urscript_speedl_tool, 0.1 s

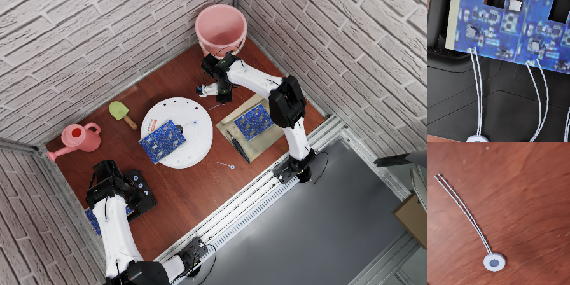R 45 862 402, 0 100 0, -1 0 100, 36. L -295 808 -20, -5 100 -6, -77 0 64, 36. Camera 918, 0 98 22, 100 0 0

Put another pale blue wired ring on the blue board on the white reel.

speedl(in_tool([-0.009, -0.004, 0.063, 0.00, 0.00, 0.00]), a=5) # right
rq_move(154) # right
speedl(in_tool([0.000, 0.000, 0.000, 0.00, 0.00, 0.00]), a=5) # left
rq_move(153) # left
